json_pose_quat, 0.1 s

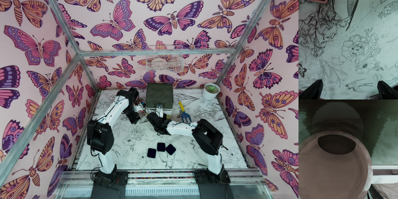R 398 -8 101, 86 -10 -50, -10 -99 3, 56. L 335 188 154, 2 0 -100, -81 -59 -2, 82. Camera -105 61 898, 63 0 -78, -1 -100 -2
{"right": {"position": [0.398, -0.008, 0.101], "rotation": [0.037, 0.866, -0.034, 0.498], "gripper": 0.056}, "left": {"position": [0.335, 0.188, 0.154], "rotation": [0.005, -0.891, 0.453, -0.010], "gripper": 0.082}}

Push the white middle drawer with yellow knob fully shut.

{"right": {"position": [0.410, -0.002, 0.110], "rotation": [0.020, 0.860, -0.038, 0.509]}, "left": {"position": [0.334, 0.188, 0.154], "gripper": 0.083}}
